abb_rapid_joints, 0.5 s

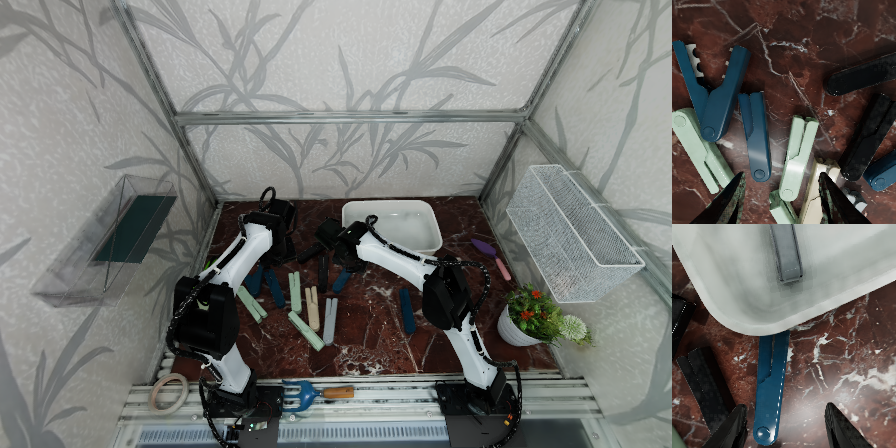R joints 48 130 116 -66 22 71, 369 7 101, 38 -12 -92, -41 -91 -5, 53. L joints -15 98 83 -63 -7 -35, 351 235 140, 22 8 -97, 36 -93 0, 53. Camera -121 61 882, 64 0 -77, -1 -100 -1
T_ROB_R: MoveAbsJ [47.6,129.5,116.4,-66.2,21.5,70.8], vmax, fine, tool0;
T_ROB_R: g_MoveTo 52.9;
T_ROB_L: MoveAbsJ [-14.5,97.8,83.0,-63.3,-7.2,-35.1], vmax, fine, tool0;
T_ROB_L: g_MoveTo 52.5;

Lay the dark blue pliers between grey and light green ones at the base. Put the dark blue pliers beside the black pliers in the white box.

T_ROB_R: MoveAbsJ [49.6,141.1,130.2,-74.4,24.4,78.6], vmax, fine, tool0;
T_ROB_R: g_MoveTo 53.7;
T_ROB_L: MoveAbsJ [-10.3,94.9,70.0,-56.6,-5.1,-33.5], vmax, fine, tool0;
T_ROB_L: g_MoveTo 53.4;
